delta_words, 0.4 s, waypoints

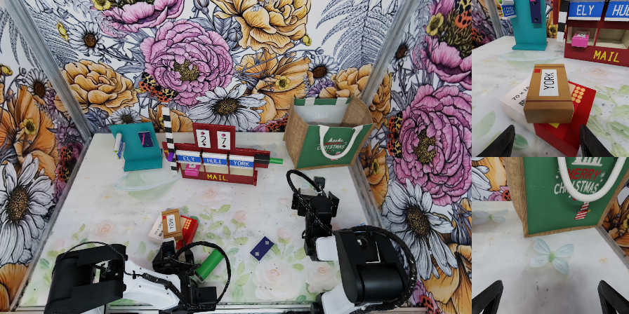R 273 793 516, 21 30 93, 98 -8 -20, 94. L -185 818 334, -23 22 95, 97 1 23, 66. Camera 885, 1 76 65, 100 -1 0

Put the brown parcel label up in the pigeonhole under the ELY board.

R right 0 L left 1 up 1 away 33 tipaway 2 tipright 3
